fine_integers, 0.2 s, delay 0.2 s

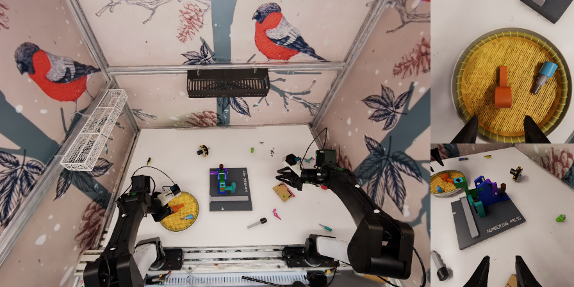R 281 -209 180, 37 77 -52, 90 -43 0, 25. L 186 273 83, 27 -34 -90, -81 -58 -2, 49. Camera -119 63 883, 64 0 -77, -2 -100 -1
28062,-20858,17985,-20026,-12538,-11176,2478,18616,27298,8319,25727,-13237,6011,4864

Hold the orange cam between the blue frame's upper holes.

28052,-20870,17968,-20035,-12539,-11167,2484,18915,26895,8359,26117,-13358,5301,3664
